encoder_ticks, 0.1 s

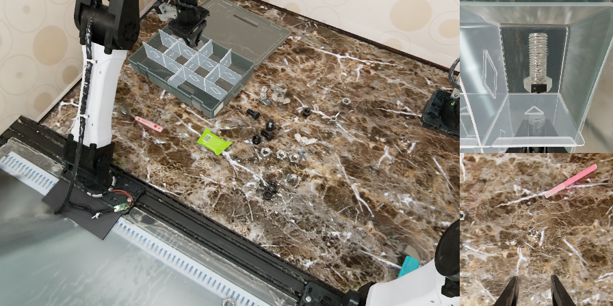R joints 2 99 84 -50 1 0, 416 -302 147, 41 0 -91, 1 -100 0, 32. L joints 4 132 114 -68 -1 -80, 465 333 40, 4 2 -100, 99 -12 3, 15. Camera -93 -93 696, 40 22 -89, 48 -88 0
2068,3180,3002,1482,2056,2045,32,2098,3555,3348,1270,2042,1142,15

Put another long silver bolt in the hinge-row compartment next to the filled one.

2068,3180,3002,1482,2056,2045,31,2098,3555,3347,1270,2042,1142,0
